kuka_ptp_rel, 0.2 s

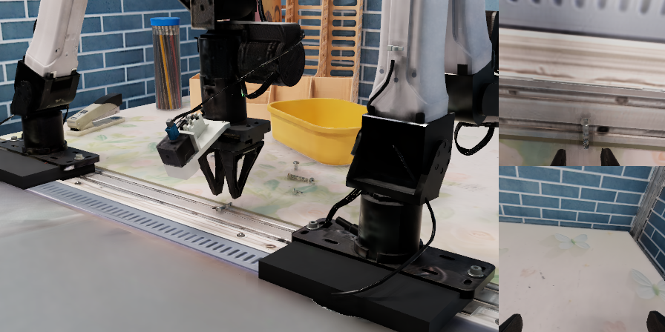R joints -2 88 13 65 4 -8, 367 -331 123, 98 -11 -19, -8 -99 15, 94. L joints -84 114 78 -53 0 90, 36 -55 31, 0 -1 -100, -10 100 -1, 24. Camera -539 -562 296, 74 60 -30, 63 -78 0

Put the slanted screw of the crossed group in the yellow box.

L: PTP_REL {A1 -0.23, A2 0.05, A3 -0.29, A4 0.38, A5 0.00, A6 -0.25}
L: GRIP(24.9)
